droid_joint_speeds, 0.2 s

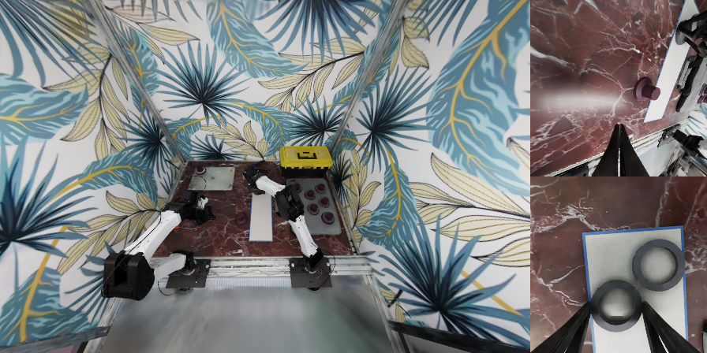R joints 36 135 110 -46 16 39, 449 -27 21, 38 -4 -92, -10 -100 0, 65. L joints -6 65 43 -49 25 -27, 221 208 102, 22 -45 -87, 22 -84 49, 0. Camera -110 -56 888, 62 -2 -79, -2 -100 2

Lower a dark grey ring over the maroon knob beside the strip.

[0.02, -0.14, 0.21, -0.28, 0.02, 0.02, 0.74, 0.00, 0.00, 0.00, 0.00, 0.00, 0.00, 1.00]
